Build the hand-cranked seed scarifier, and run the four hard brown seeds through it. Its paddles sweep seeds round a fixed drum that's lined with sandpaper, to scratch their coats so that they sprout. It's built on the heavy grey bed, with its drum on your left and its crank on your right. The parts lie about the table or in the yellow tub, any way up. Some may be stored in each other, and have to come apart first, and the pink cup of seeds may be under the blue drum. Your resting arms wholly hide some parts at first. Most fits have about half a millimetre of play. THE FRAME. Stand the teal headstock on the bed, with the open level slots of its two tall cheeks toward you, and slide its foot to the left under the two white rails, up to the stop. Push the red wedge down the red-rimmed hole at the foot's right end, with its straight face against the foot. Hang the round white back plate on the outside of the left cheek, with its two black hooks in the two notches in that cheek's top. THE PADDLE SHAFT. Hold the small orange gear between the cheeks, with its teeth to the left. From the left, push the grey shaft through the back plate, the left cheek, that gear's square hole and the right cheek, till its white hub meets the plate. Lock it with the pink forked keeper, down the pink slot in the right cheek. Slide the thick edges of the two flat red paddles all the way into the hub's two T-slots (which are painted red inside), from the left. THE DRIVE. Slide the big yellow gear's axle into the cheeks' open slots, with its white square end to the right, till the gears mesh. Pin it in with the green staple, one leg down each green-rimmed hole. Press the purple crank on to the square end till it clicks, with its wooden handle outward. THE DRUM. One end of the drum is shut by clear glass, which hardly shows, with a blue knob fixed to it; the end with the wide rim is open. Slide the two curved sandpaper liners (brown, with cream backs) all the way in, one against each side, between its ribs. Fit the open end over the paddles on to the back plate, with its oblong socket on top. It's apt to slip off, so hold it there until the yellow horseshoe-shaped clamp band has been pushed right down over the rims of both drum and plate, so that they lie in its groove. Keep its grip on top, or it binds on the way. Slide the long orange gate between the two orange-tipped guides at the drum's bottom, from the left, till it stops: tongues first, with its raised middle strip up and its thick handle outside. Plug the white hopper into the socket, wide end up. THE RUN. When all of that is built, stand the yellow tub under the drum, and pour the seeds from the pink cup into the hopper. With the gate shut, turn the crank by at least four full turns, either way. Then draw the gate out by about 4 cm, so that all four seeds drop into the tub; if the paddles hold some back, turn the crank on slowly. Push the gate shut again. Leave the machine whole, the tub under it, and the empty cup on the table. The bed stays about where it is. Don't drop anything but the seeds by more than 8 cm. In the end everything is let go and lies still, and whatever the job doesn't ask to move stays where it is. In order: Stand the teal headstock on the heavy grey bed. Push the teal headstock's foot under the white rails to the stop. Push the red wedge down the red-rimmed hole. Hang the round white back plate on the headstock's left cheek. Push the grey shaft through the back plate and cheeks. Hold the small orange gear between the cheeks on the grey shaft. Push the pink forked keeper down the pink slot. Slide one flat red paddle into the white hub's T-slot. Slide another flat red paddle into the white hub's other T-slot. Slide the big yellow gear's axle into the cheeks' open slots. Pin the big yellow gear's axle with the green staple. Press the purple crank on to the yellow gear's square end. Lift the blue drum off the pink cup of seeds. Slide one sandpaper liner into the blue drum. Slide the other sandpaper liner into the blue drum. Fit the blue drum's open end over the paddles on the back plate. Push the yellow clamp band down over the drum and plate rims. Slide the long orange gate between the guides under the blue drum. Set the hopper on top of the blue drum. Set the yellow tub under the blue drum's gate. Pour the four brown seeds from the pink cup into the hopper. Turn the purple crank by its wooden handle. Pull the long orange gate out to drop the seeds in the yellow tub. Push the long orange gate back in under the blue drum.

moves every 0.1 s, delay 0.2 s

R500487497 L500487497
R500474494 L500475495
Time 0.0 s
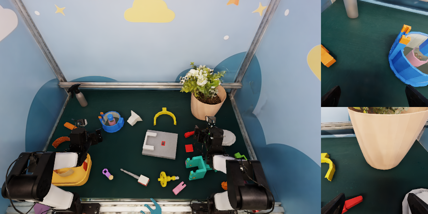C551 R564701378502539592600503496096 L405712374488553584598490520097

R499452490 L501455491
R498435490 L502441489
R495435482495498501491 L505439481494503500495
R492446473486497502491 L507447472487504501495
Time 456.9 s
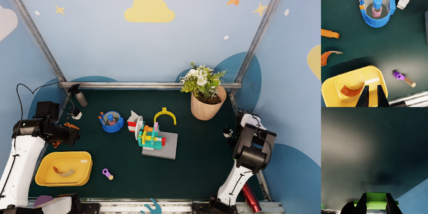C551 R603716347513597478593495535029 L409670343510591541597500474014

R455447494513506478490
R459448494516507479490
R461448494519508480490
R462448495522507482490
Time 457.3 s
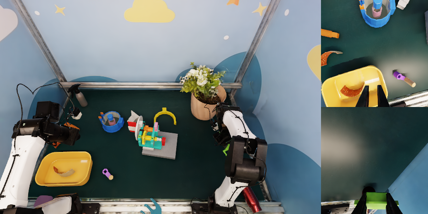C551 R586700349533594489588473538029 L409670343510591541597500474014

R463447496525507484490
R464445500528507488490
R465444502531507490490
R466445502532506494490
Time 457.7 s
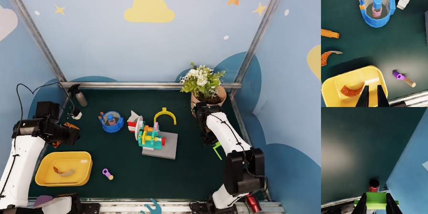C551 R570688348548588505582453533029 L409670343510591541597500474014

R466446501532505496490
R466449502532505499490
R466451503533504502490
R466456503533504504490
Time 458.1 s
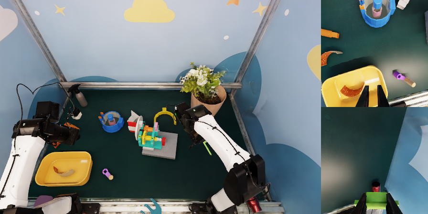C551 R556675349553580527578441521029 L409670343510591541597500474014

R466460503532503506490
R477467503527504506490
R475471504527503507490
R471473505527502509490
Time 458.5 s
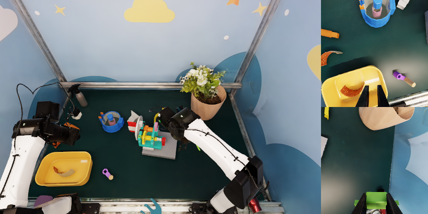C551 R543666349551572547579439509029 L409670343510591541597500474014

R473475506524501508490
R469477507525501511490
R464478509527502512490
R467481509524501511490
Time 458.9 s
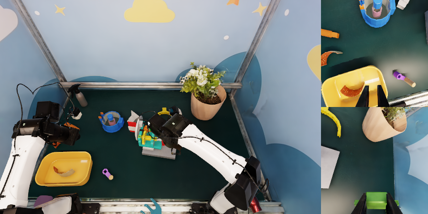C551 R534663348547566559581441501029 L409670343510591541597500474014

R462482509524501513490
R461480510526501515490
R466480508523500514490
R462480508524500516490
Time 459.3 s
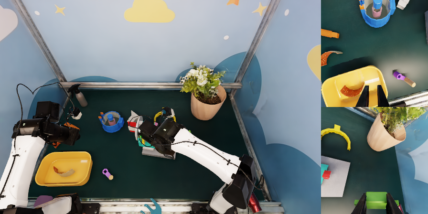C551 R526662348542559568584446495029 L409670343510591541597500474014

R460479508524500518490
R465481507521500516490
R461480507522500518490
R459478507523500520490
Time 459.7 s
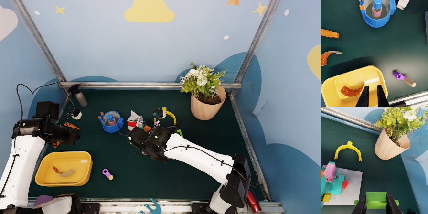C551 R515660349535551578589456489029 L409670343510591541597500474014

R465478506521500518490
R461478506521500520490
R460477506521500521490
R464479505519500519490
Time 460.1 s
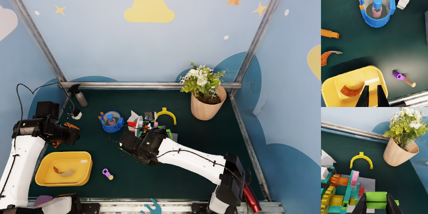C551 R504660349527543586594467487029 L409670343510591541597500474014

R465481504518500520490
R469483504516501519490
R471485503515501518490
R475489502513501515490
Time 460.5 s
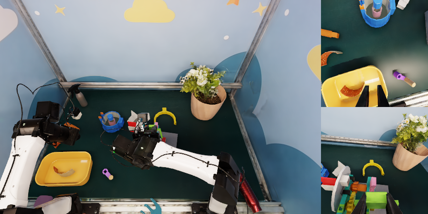C551 R494658350520536591597481487029 L409670343510591541597500474014

R483493502511501512490
R491496501509501510490
R495498501507502508490
R496496500506501507490
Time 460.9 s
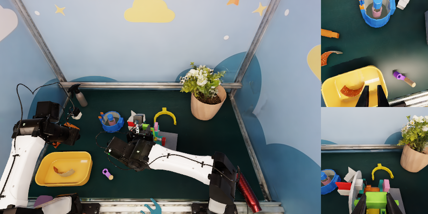C551 R486659351515530594599493486029 L409670343510591541597500474014

R496494500506501507490
R497496500506501506490
R497496500506502506490
R497492500506502506490
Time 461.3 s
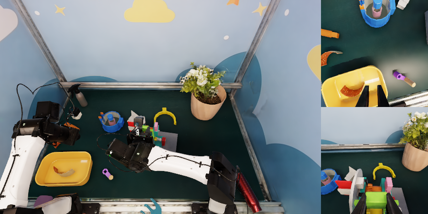C551 R486662351515529595599494486029 L409670343510591541597500474014

R497490500505501506490
R497490499505501506490
R497490499505501506490
R497490499505501506490
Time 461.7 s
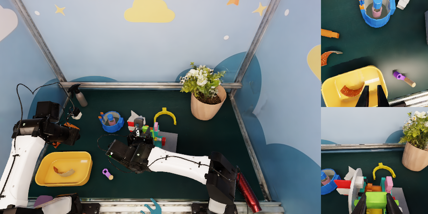C551 R486663351515528595599495486029 L409670343510591541597500474014

R497490499505501506490
R497490499504501505490
R497491499503500505490
R498493500502500504490
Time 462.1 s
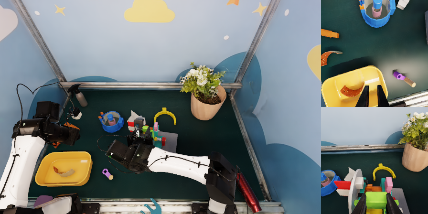C551 R486663351515527595599495486029 L409670343510591541597500474014

R500494500501500503490
R502496500
R503496500
R503496500
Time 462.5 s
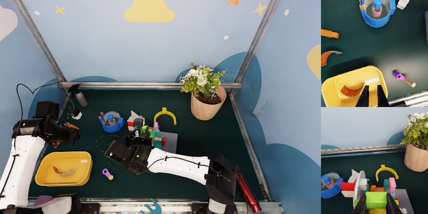C551 R484662351514525596599500486029 L409670343510591541597500474014

R503497500
R503497500
R502499500
hold
hold
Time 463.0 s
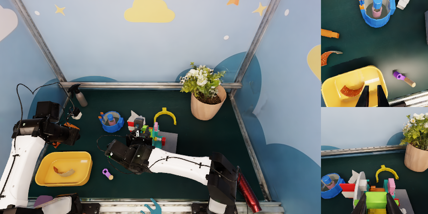C551 R484661351514525596599501486029 L409670343510591541597500474014

hold
hold
hold
R500502501
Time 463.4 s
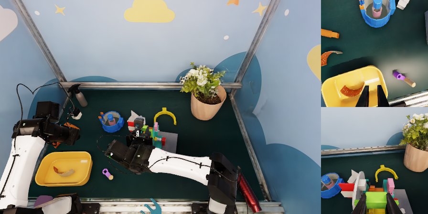C551 R485661351514525596599500486029 L409670343510591541597500474014

R499504502
R499505501
R499506501
R499508501
R499510501
R499511500
R499511500
R499511500
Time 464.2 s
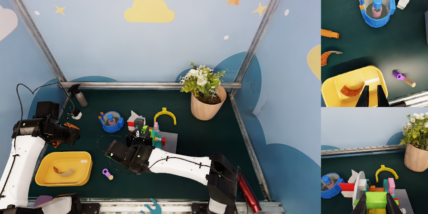C551 R485662351514525596599500486029 L409670343510591541597500474014

R500513501
R499514501
R499515501
R499515501
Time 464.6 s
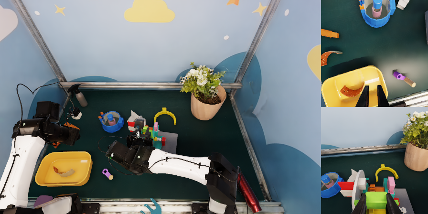C551 R485663351514525596599500486029 L409670343510591541597500474014

R499516501
R499515501
R498516500
R498517500
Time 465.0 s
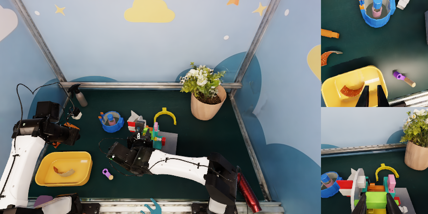C551 R485665351514524596599501486029 L409670343510591541597500474014

R498517500
R498518501
R498519501
R498519501
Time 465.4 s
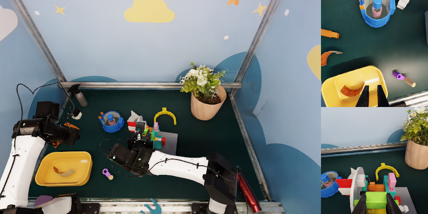C551 R485667351514524596599502485029 L409670343510591541597500474014

R498520501
R498521501
R498521501499500497490
R498520500499500497490
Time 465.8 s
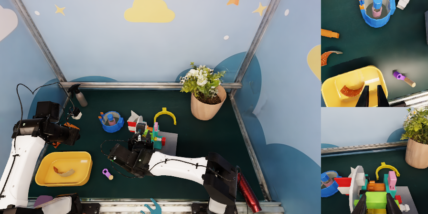C551 R485669351513524596599503485029 L409670343510591541597500474014

R498520501499500497490
R498519501499500497490
R498518501499500497490
R498517501499500496490
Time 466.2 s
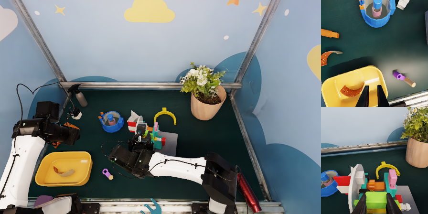C551 R485670351513524596599503485029 L409670343510591541597500474014

R498516501499500496490
R498516501499500496490
R498515501499500496490
R500500500500500500490
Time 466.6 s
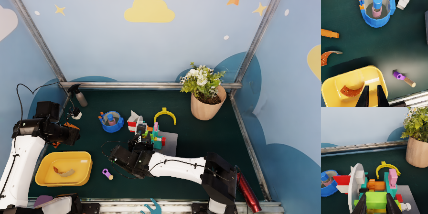C551 R485671351514524596599503485029 L409670343510591541597500474014

R500500500500500500490
R500495500
R501495500
R500495500500500501514
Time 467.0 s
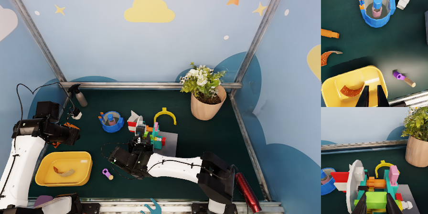C551 R485673351514524596599500485029 L409670343510591541597500474014

R500495500500500501510
R500495500500500501509
R500495500
R500495500
R500495500
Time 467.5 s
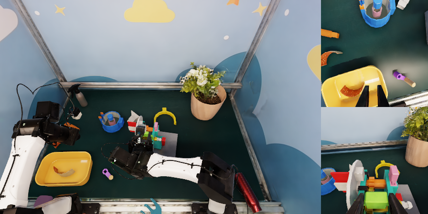C551 R485673351514524596599500485039 L409670343510591541597500474014

R500495500
R500495500
R500496500
R500497499
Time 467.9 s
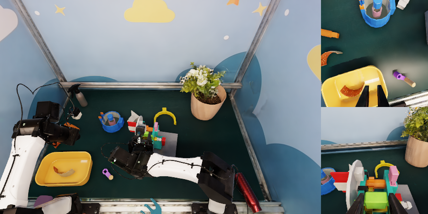C551 R485673351514524596599500485039 L409670343510591541597500474014

R500497499
R500498500
R500498500
hold
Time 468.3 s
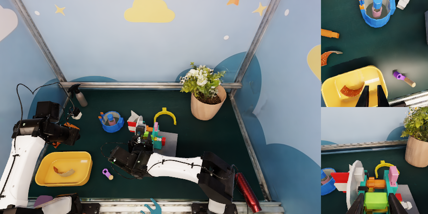C551 R485673351515524596599500485039 L409670343510591541597500474014

hold
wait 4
R498497491
R497494483
R497493478
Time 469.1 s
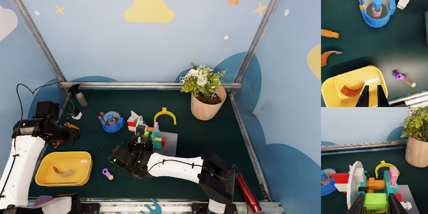C551 R485672351515524596599501485039 L409670343510591541597500474014

R499498480
R502503483500501496500
R504506487500501495500
R502506488501501495500
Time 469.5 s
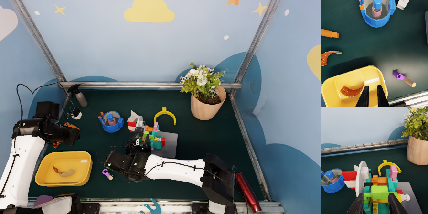C551 R483668346512525596599506486039 L409670343510591541597500474014

R500508488501500494500
R499508489501501494500
R498508489501501494500
R498509490501500493500
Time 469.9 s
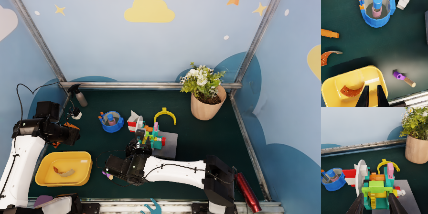C551 R484667342512525596599507485039 L409670343510591541597500474014

R500510493501500493500
R501510496501500493500
R500509498501500493500
R499509498501500494500
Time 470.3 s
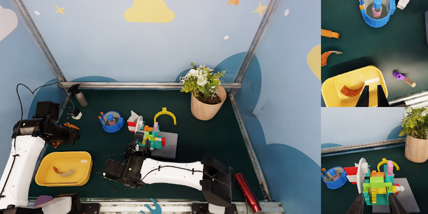C551 R483666340512525596599507485039 L409670343510591541597500474014

R499509498501500494500
R498509498501500494500
R498508499501500494500
R499505499501500496500
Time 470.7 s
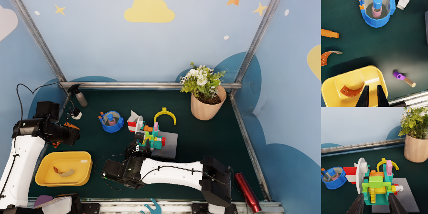C551 R484667339513525596599506485039 L409670343510591541597500474014

hold
hold
hold
hold
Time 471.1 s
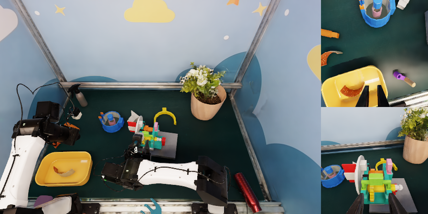C551 R483669339514524596599502485039 L409670343510591541597500474014

hold
R500500495496498499500 L493490498502496499500
R501500491492496497500 L485479497503492499500
R502500486488495495507 L477468496506488499500
R504501483484494495507 L475459495509486498500
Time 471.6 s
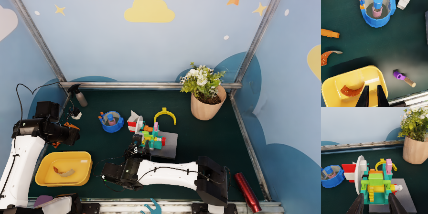C551 R483669339514524596599501485039 L408670343510591541597500476014

R506501482483494495505 L478462493508487498500
R506503481482493494500 L479462491508487498500
R505504481482493494500 L479461491508487498500
R503504482482493494500 L478462491508486498500
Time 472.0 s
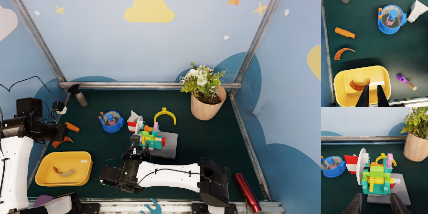C551 R483669334511533594599495490045 L400659343503587549600502490014

R499507483481492494500 L478462492508486498500
R496509484480491494500 L478463493508486498500
R494511484481491494500 L479467494507487498500
R488516485480489494500 L480471495506488498500
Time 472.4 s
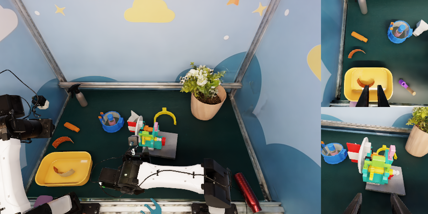C551 R482670330508545589599488498045 L392646341495581558600503506014

R482521485478488493500 L482473495505489498500
R476527485477485492500 L489482497503493498500
R472531485476483492500 L496491498502497498500
R471535485476482493500 L501498498
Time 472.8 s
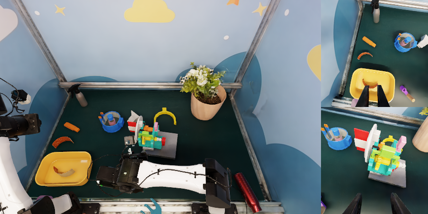C551 R478673327503558581598483509045 L385637339486577562598502519014

R469533485477481495500
R466531487478480497500
R464531488479478499500
R460532490480478500500
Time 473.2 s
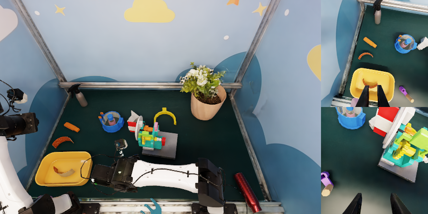C551 R471681322496573568594479528045 L384636339486577562598501520014

R456533491480478501500
R462526493484482502500
R461526495486483503500
R460525496486483503500
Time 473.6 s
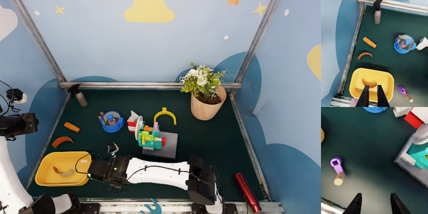C551 R461690320488583554586482547045 L384635339487577563598500520014

R457525498487484504500
R458527499487484504500
R463525499488485504500
R466520499490487505500
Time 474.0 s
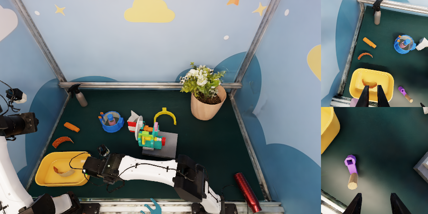C551 R451698320483589543579487560045 L384635339487577563598500520014

R470515499491488505500
R475511499492490505500
R478509499493492505500
R481508500494493505500
